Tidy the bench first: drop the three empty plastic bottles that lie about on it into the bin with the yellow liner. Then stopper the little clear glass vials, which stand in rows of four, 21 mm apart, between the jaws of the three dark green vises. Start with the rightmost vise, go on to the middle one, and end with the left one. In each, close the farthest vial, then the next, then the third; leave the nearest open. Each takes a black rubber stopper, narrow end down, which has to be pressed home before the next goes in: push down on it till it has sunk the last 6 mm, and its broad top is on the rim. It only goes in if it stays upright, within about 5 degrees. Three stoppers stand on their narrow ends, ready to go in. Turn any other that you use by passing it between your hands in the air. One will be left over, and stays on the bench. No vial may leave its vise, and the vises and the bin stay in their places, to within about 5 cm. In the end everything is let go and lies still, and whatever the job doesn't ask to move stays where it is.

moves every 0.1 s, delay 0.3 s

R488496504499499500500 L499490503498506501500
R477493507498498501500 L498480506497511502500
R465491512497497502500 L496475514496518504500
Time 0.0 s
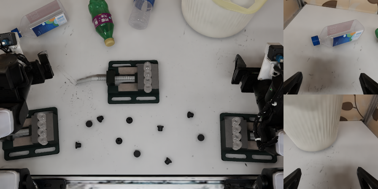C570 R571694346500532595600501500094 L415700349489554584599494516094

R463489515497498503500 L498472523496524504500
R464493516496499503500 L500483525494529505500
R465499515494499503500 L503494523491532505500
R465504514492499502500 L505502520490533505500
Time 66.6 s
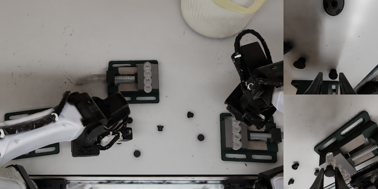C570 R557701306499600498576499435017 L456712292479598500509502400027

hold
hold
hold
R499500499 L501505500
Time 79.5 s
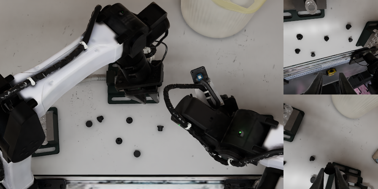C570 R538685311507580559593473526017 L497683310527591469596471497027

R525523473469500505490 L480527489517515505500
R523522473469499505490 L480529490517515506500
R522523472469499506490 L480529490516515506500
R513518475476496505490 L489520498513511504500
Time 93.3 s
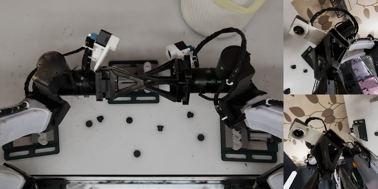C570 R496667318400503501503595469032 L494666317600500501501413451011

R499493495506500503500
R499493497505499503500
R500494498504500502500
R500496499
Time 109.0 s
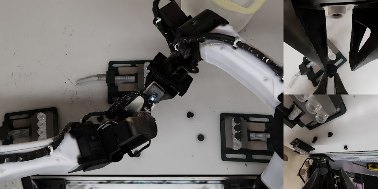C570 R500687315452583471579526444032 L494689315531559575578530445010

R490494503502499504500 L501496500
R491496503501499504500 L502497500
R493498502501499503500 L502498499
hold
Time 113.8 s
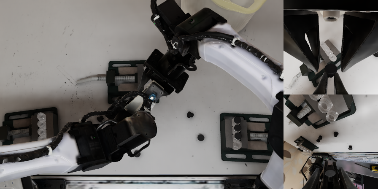C570 R497686317448581472578531445032 L494687315531557576579529446010

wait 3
R500499500500500500467
R500500500500500500467
R500500500500500500484
R500500500500500500484
R500500500500500500484
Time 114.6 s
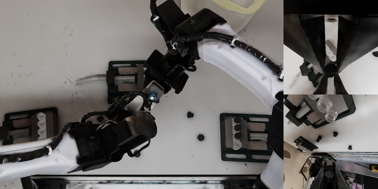C570 R497686317449581471578530445017 L494687315531557576579529446010

L500500500500500500518
L500500500500500500518
L500500500500500500515
hold
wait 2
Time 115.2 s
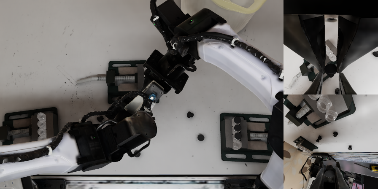C570 R497686317449581471578530445017 L494687315531557576579529446027

R503503506 L494493488
R507506513 L489485476
R509511524503502493490 L487488469492498502500
R509513532506503487490 L486493468484495503500
R506511540510504482490 L487510472478493507500
R505509542512505480490 L487525469473493509500
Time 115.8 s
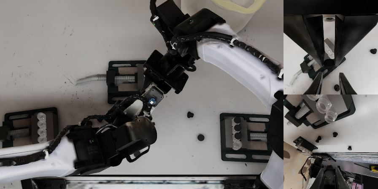C570 R497688318450582471579528445017 L493684309533558575578529444027

R506510541512506478490 L487538466470494512500
R507512539511507476490 L488542464468495512500
R506513536511507475490 L489539464468495511500
R506514535511507475490 L491536463468495510500
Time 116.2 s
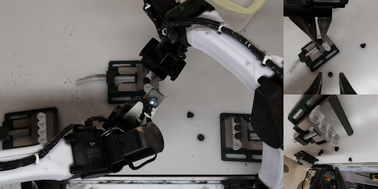C570 R498691331464591482581521445017 L493685304525572565581521445027

R508520529510507476490 L491534463468494510500
R510524524509507477490 L491534464468494510500
R511519514506506483490 L490525471475495508500
R510509509504504489490 L489523474477495507500
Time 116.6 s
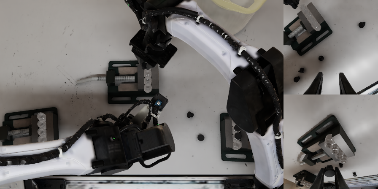C570 R496696342483598494581510442017 L493694296516589544582513444027

R509500506503503494490 L489521475478496507500
R506496506503502496490 L491521477478496507500
R505496505502502498490 L490516481483497506500
R504496504502502498490 L490514484485497505500
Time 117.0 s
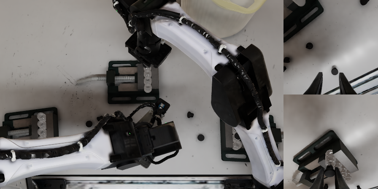C570 R498702344496600497580501440017 L493701291509596526584507446027

R503497503 L490513486487498505500
R502498502 L490514487487498506500
R501499502 L490515488488498506500
L490513488488498505500
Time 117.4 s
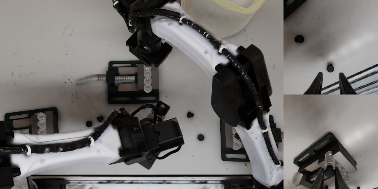C570 R498701345498600499579501439017 L493705288506599515585502447027

L490512488489498505500
L490511489489498505500
L491509489491499504500
L491506490492499504500
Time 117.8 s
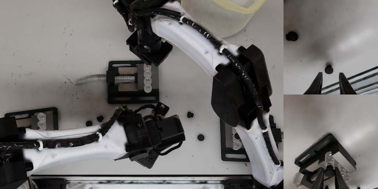C570 R499701345498600500579501439017 L493708287504600508586501449027

L491504491494499503500
L491503492494499504500
L491504492494499504500
L491504492495499504500
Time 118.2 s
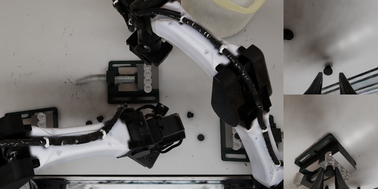C570 R499701345499600500579501439017 L493709287503600505586500449027

L490503493495500504500
L492502494497500503500
L493502496498500502500
L496502498
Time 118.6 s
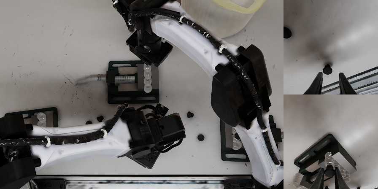C570 R499701345499600499579501439017 L492710286502600502586500449027

L497502499
L497502499
L497502499
L497502500
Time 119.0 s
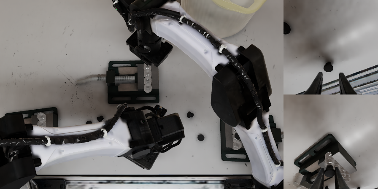C570 R499701345499600499579501439017 L492710285501600501586500450027

hold
hold
hold
hold
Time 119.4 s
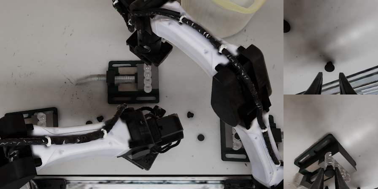C570 R499701345499600499579501439017 L491710285500600500586500450027

L500505501
R499499500 L500510502
R500505500499499500490 L501512502
R500511499498499499490 L502512503
R501511498 L503509502
R500509498 L503506502
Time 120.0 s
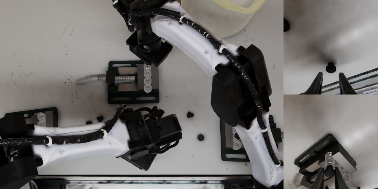C570 R498701345498600500579501439017 L490712285499600500587501450027

R500520498500500500490 L503503502
R500534498501500501490 L503502501
R500546498 L502502501
R500500500500500500490 L500500500
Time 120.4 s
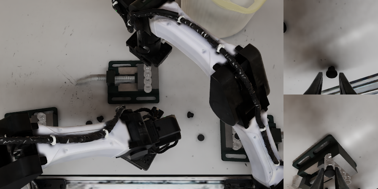C570 R498703345499600498579500439017 L490714285500600500587500450027

R500500500
hold
hold
hold
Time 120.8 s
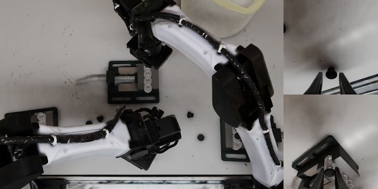C570 R498704345499600499579500439017 L490714285500600500587500450027

hold
R500502500500500500514
R500501500500500500512
R500501500500500500510
hold
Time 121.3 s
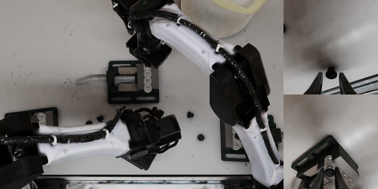C570 R498704345499600498579500439017 L490714285500600500587500450027

hold
hold
R500483499
R501465499
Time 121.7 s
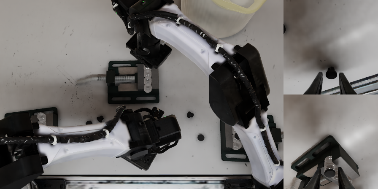C570 R498705345499600498579500439028 L490714285500600500586500450027

R500467500
R503478497
R507495492497500497500
R507500492496500497500
R505500495498500498500
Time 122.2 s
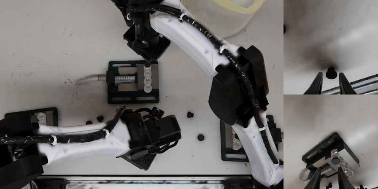C570 R496696348496600502579504439028 L490714285500600500586500450027

R504499496
R502499497
R502500498
hold
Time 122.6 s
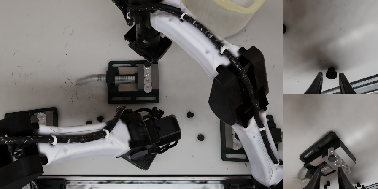C570 R498696346498600499579501439028 L490714285500600500586500450027

hold
hold
L501501500
L502502499
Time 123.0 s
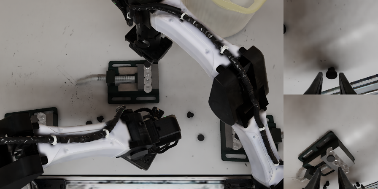C570 R498696346499600499579500439028 L490714285500600500586500450027

L502502499
R499498501 L502502500
R499498501 L502502501
R499498501 L502502501
R499498501 L502502500
R499498500 L502502500
R499498501 L502502501
R499498501 L501502500
R500498501
R499498501
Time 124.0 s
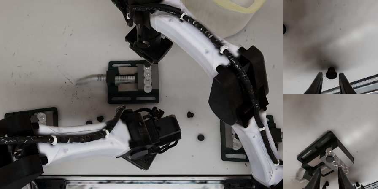C570 R498697345499600498579500439028 L490714285500600501586500450027

R499498500
R499498500
R499498500
R499498501 L499501500499499501473
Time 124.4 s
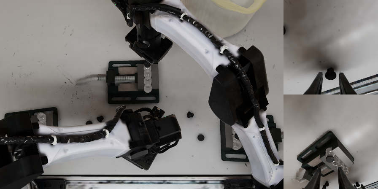C570 R498697345499600498579500439028 L491714285501600501586500450027

L500501500499499500473
R500498501 L500500500500499500484
L500500500500499500484
L500500500500499500484
R500494500
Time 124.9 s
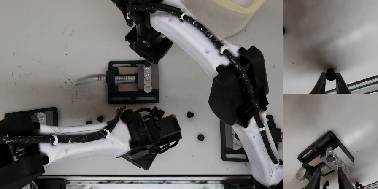C570 R498696346499600499579500439028 L491714285500600501587500450017

R500489500
R510486492500494500500
R520487482499488499500
R531492473498483498500
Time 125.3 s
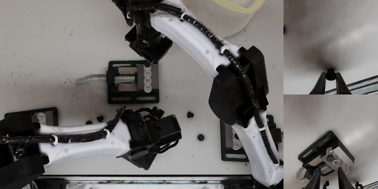C570 R498694346498600500579501439028 L491714285500600501587500451017

R533490474501481500500
R532493477503479502500
R531498478503478503500
R531503481503478503500
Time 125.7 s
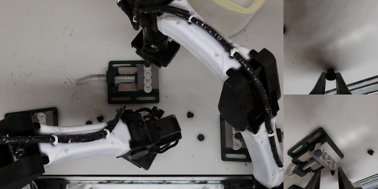C570 R505692337501600496586497448028 L490714285500600501587500451017

R532505482503478502500
R529504483503479502500 L500485500
R527503484503480502500 L500470500
R521503488503483502500 L501463500
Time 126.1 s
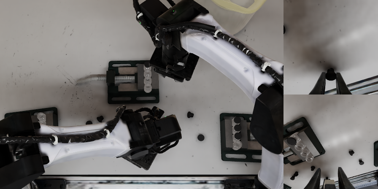C570 R516692328501600496594497466028 L490714285500600501587500451017

R524505486502483502500 L504459512500499498490
R528506483502481501500 L503461522
R533507478501480501500 L503469532500498499490
R533505476501478501500 L501477537500498500490
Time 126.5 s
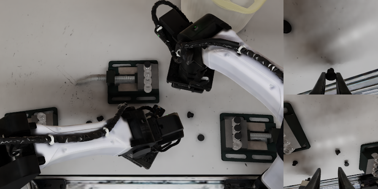C570 R524692321501600498598499483028 L491708286499600500587501451017

R532505477501478501500 L501485537499499501490
R532507476501477500500 L501490537499500502490
R533508475501477500500 L502490538499500501490
R534508475500477500500 L504489538
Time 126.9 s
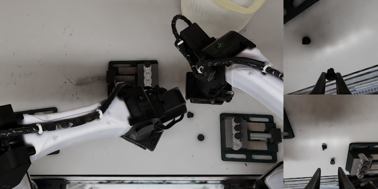C570 R535693313501600499600499501028 L493701297501600501590500456017

R523507484500483500500 L504489539500500500490
R512506492499489500500 L504489538
R504506497498493500500 L503490538499500500490
R502507497498496499500 L502490538499500500490
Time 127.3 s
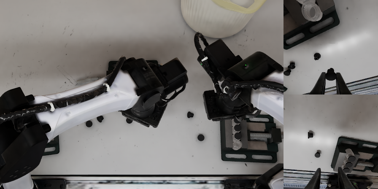C570 R545693305500600501598500519028 L495700310500600501592500460017

R502507497498497500500 L502490538499500500490
R502507497498498500500 L502491537499500500490
R502506498 L501492524
R500503500 L500493520499501500490
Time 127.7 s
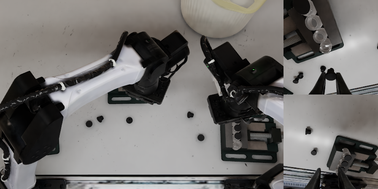C570 R545694305500600501597499524028 L497698324500600501593500463017

R499501501 L500493517
L502494520499501500490
L501495518
L499498513499500500490
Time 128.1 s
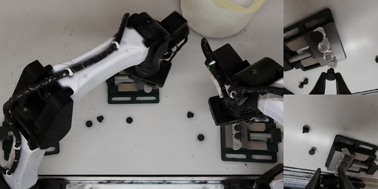C570 R546695304501600501597499526028 L498698333499600500593501464017

L499500509
L500500508
L501501509
L501500509
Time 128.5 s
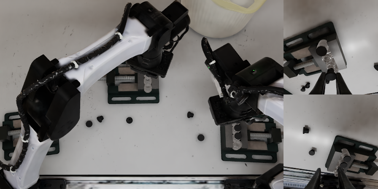C570 R546695304501600501597499526028 L498698337499600500594501466017

L501500510500500498490
L501499509
L501498507
L501497505
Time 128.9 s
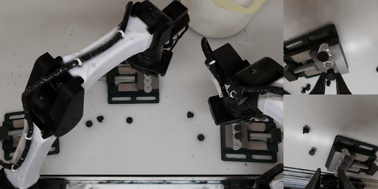C570 R546695304500600500597499526028 L498701339498600499594502466017

L501497505
L501497505
L501497505
L501497504
L501497504
L502497501
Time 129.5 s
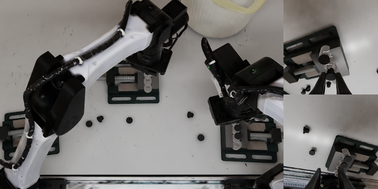C570 R546695304500600500597500526028 L498701339498600499594501466017

L502497500
L501499499
hold
hold
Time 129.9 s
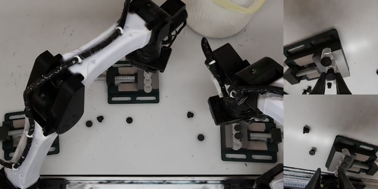C570 R546695304500600500597500526028 L498700341499600500594501466017

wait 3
L500499499
L500504499499500501490
L499509498498500502490
L499509498
L499508498
L500520499500500500490
L500533500502500499490
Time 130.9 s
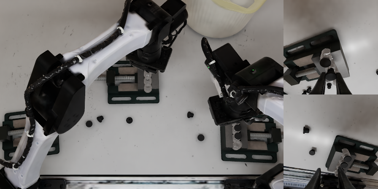C570 R546695304500600500597500526028 L498701341499600499594501466017

L499545499
L500552499
L500552499
L500551499498500503490
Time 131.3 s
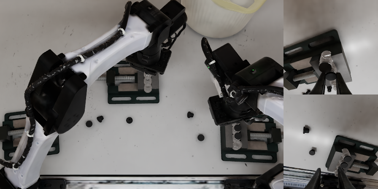C570 R546695304500600500597500526028 L498703340500600501594500466017

L500551500497500503490
L499538500497500503490
L499524500497500503490
L500511499497500503490
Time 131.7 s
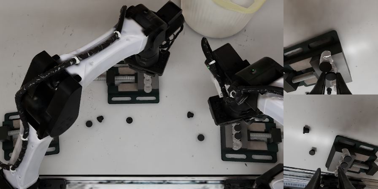C570 R546695304500600500597500526028 L498703340502600503594499466017

L500499499497500503490
L500499499497500503490
hold
hold
hold
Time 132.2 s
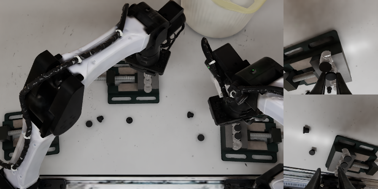C570 R546695304500600500597500526028 L498703341500600500594500466017

hold
L500500500500500500514
L500500500500500500512
L500500500500500500510
hold
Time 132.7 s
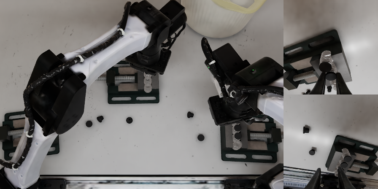C570 R546695304500600500597500526028 L498703341499600500594501466018

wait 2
R495507496500497500500 L500485500
R490514492500494500500 L500470500
R486521488499492500500 L500458500
R488518490499493500500 L498468497
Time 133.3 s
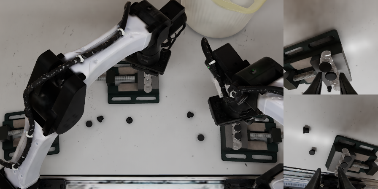C570 R546695304500600500597500526028 L498703341499600500594501466028

R484522490500490500500 L485481486498501503500
R479527488501487501500 L474492476496502504500
R475534482501484501500 L466494469497504503500
R474536482501484501500 L468484471501505499500
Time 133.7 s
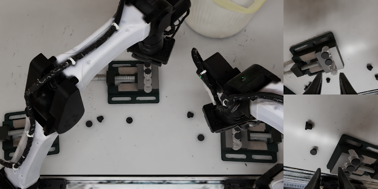C570 R543700301501600499594499534028 L499691342502600503594499466028

R480524491502489502500 L471481474505505496500
R486513499503495503500 L472485478506505495500
R492505503503499503500 L471492478505505496500
R496503501 L470496478504504497500
